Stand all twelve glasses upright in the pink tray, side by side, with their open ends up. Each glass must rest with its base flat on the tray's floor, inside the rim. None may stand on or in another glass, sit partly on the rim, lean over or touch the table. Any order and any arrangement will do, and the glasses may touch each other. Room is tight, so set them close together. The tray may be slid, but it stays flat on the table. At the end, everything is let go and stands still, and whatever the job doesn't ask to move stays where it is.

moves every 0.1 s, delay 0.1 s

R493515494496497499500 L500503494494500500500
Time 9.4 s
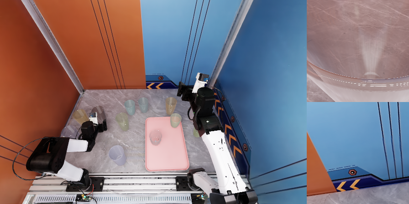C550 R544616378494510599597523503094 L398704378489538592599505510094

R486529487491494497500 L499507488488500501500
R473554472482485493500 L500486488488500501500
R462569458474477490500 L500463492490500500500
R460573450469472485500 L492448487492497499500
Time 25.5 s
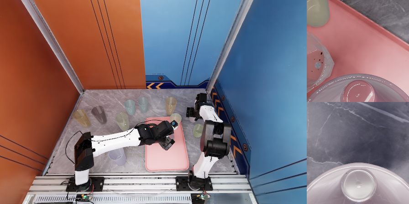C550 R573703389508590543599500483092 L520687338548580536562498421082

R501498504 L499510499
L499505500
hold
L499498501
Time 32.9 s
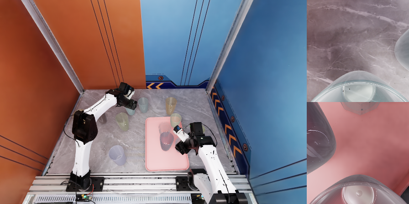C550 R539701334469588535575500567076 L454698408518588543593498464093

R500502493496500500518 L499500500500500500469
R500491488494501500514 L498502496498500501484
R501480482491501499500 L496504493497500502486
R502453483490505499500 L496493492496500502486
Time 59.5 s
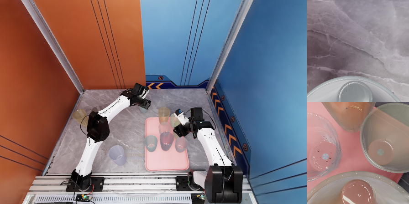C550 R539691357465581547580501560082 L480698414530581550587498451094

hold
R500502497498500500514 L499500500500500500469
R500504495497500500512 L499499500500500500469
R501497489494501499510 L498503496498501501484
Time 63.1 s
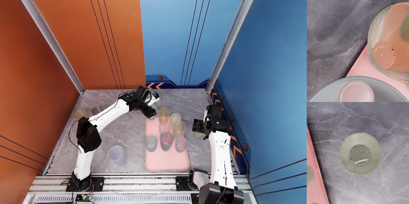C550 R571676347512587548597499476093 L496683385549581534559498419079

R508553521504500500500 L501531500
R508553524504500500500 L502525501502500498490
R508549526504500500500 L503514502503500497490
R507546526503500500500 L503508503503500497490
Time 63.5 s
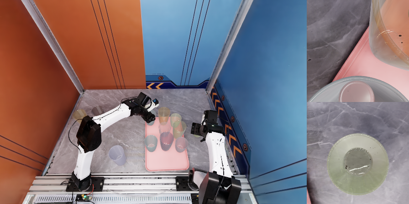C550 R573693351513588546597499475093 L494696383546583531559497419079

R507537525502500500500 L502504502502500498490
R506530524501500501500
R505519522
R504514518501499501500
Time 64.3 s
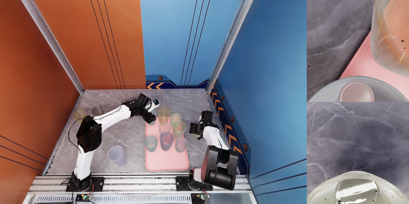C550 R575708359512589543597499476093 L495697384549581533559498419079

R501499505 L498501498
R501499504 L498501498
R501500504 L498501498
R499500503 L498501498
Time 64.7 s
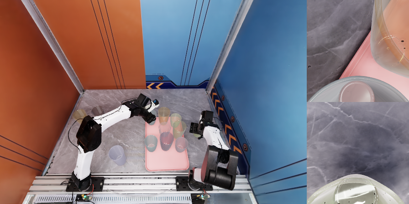C550 R576707360512589544597499475093 L495697384549581533559498419079

R499501501 L498501498
R499500500 L498501498
L498501498
L498501498
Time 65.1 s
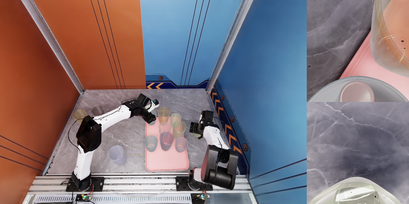C550 R576707361512589545597500476093 L495697384549581533559498419079

L498501499
R500500500500501500464 L497503496498500502516
R500500499500501500464 L495505494497500503516
R499502496498501500481 L492495491495499504513
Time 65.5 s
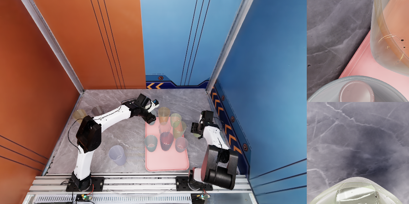C550 R576707361511588545597500476075 L495698383548582532559497419087

R498504493496500501486 L492480493496499504500
R495495486493499502486 L488449498500494501500
R492485479489498503486 L484421504505490497500
R487460475490491503490 L464414499507483496500
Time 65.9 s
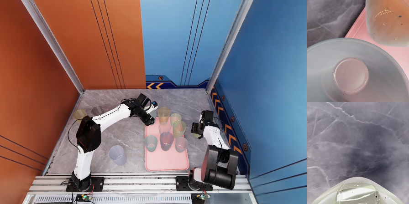C550 R575707360511590543597500476072 L491696379541587526561495421093

R482437473493483503490 L446417493507478497500
R472426461498472503490 L426437488504471499500
R463429447499464503490 L415460486500468502500
R451452429497458503490 L411481486497465503500
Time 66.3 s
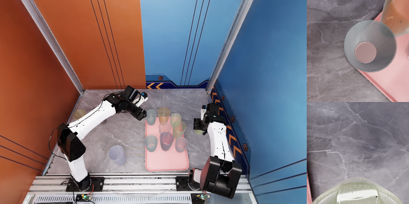C550 R571682355502589546600500496072 L471670373536585540577497437093

R443470421495455503490 L411488488496465504500
R438487424495456503490 L411488493497466503500
R436494431496458502490 L413484497498468502500
R432499442498461502490 L413483503499470501500
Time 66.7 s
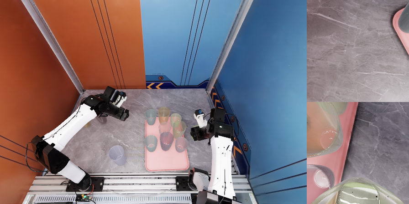C550 R558672337487588545595498531072 L445667368520588543593498462093

R431504448497465502490 L414484506499472501500
R438508457496474502490 L417486511500477501500
R447510465495483501490 L421485514501482501500
R457511473495491500490 L437482516503488500500
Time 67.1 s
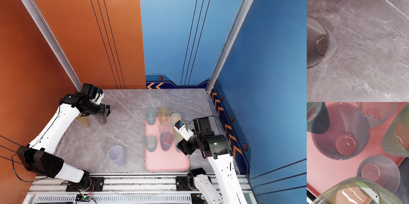C550 R534669322466586538572497570072 L416665369505590543600498493093

R460510477497494499490 L452480517506493500500
R468508483498497499490 L476486515505498500500
R475507487499499498490 L492493513503501500500
R488507496499504498490 L500494513503503500500
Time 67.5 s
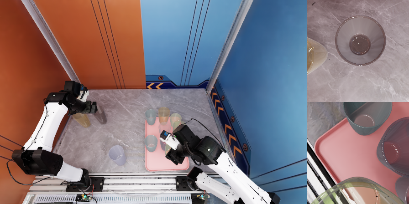C550 R519671311459587527556500583072 L400661370499590544600499505093

R496506502500506498490 L500493513504502500500
R501504504501506499490 L500492513504502500500
R503504504501505499490 L500492513504501499500
R503504503501503499490 L500493511504501499500
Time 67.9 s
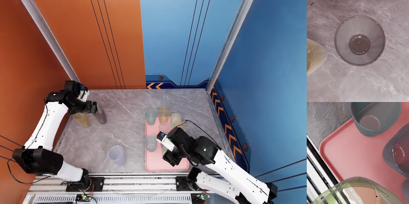C550 R516671310461588527557501582072 L401661370499590544600499503093

R502504502 L499496508
R502504502 L499497505
R502503501 L499498504
L499498503
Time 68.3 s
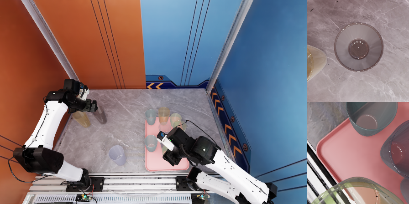C550 R517672311462588528559500581072 L401660372500589546600498503093

L499499502
hold
hold
hold
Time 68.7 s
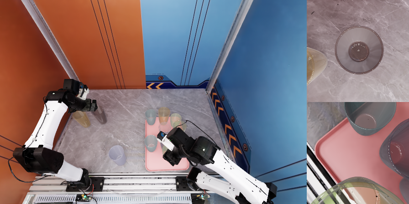C550 R517672311463588528559500580072 L400660373500588547600498503093

hold
R498504501501500502490 L500503506502500500500
R496508503502500503490 L501507513505500500500
R495520503502500503490 L501521517506500500500
R495527503503500504490 L501537517505500500500
R495538503502500503490 L501551515503500500500
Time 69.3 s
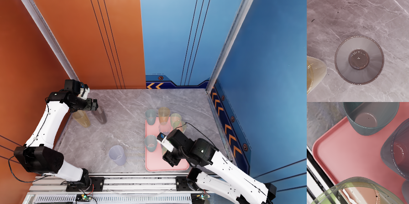C550 R517678311462588529559500580072 L400663376500586550600498502093

R495542503502500503490 L501553516503500500500
R495542503502500503490 L501550518502500500500
R495539503502500503490 L501548519501499500500
R495532503502500503490 L501540521499499500500
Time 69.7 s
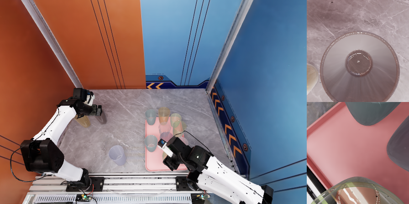C550 R518694311462588528560500580072 L400681380500587549600498502093

R495526503502500503490 L501533519498499500500
R496519502501500502490 L501520519
R498516501501499501490 L501511517
R498508501 L501502513
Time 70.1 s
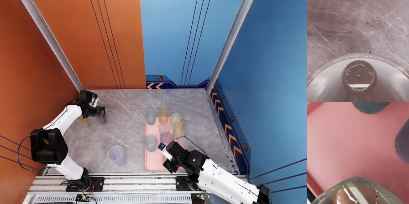C550 R518704310463589528560500580072 L400692385500589545600498502093

R497503501 L501497508
R497498501 L501497503
R497498501 L501499501
R498499500
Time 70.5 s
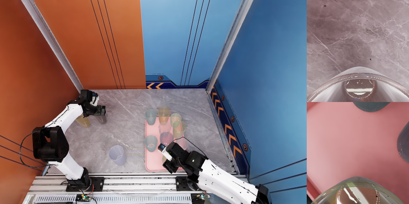C550 R518706311462588528560500580072 L400692388500588547600498502093

hold
hold
hold
hold
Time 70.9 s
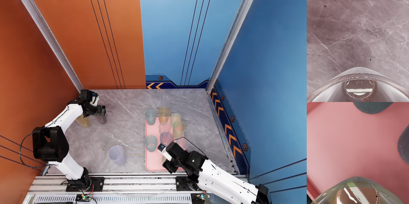C550 R518706311462588528559500580072 L400692388500588547600498503093

hold
R502501498499500499522 L500499500500500500474
R505502497498500498522 L500499500500500500474
R510493495497502495516 L500501497498500500486
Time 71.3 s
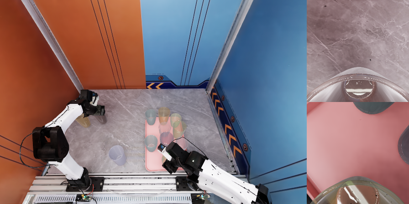C550 R518706311462588528559500580084 L400692388500588547600498503083

R515483492495504493500 L500503494497500500486
R515456495496508494500 L500493491495500500486
R512433498497511496500 L500482488494499500490
R517424515500521500500 L517466487496501500490
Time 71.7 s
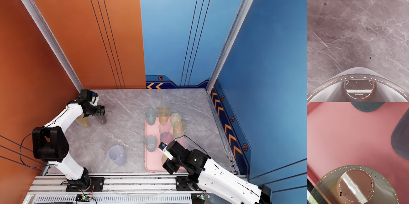C550 R519697310464589529562499579092 L400691387500589545600498503083

R526427531502530502500 L534457487499502501490
R547451546501540501500 L558462479500508501490
R560470553499545500500 L572468472501512500490
R567486555498545499500 L575475466500516500490
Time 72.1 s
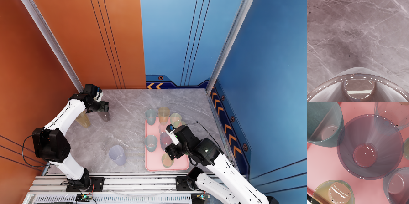C550 R527673323472584546585500553092 L414681386503589545600498497083

R565489555498541500500 L574479467501517501490
R559488555499533500500 L572481469501518501490
R556485556501526501500 L572484469501519501490
R544485545501517501500 L571485470501519501490
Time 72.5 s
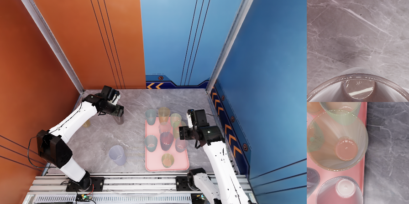C550 R550672341499587549600499505092 L442676376514589543596498474083

R534488535501510501500 L571490471500519502490
R516489519502503501500 L570496472498517503490
R505492510 L569500472497516504490
R500494504501498502500 L567500474498513504490
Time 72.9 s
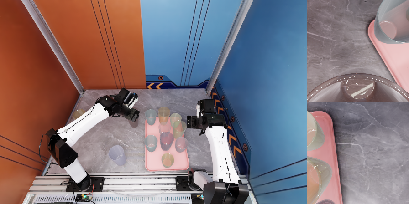C550 R562670351506587548600497491092 L469671368525588540587497452083

R499495503 L565498476499510503490
R500495503 L552497482500506502490
R500495502 L540497487501503501490
R500496502 L517499493
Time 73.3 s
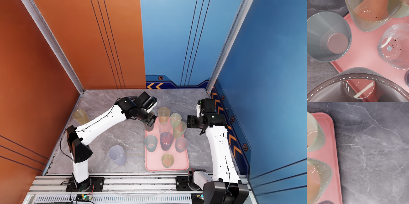C550 R562669352505587549600498492092 L493670360531588536579497439083

L502500499500498503490
L493502501500498503490
R499502498 L493502502500498503490
R500501498 L494503502500499503490
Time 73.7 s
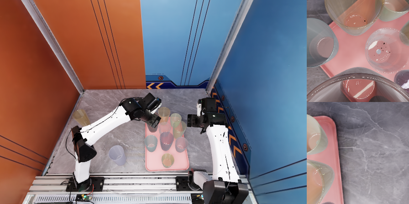C550 R562668353504587550600499493092 L497669359532588536579497439083

R500501498 L494503501500499503490
L495502502
L497502502
L498501502
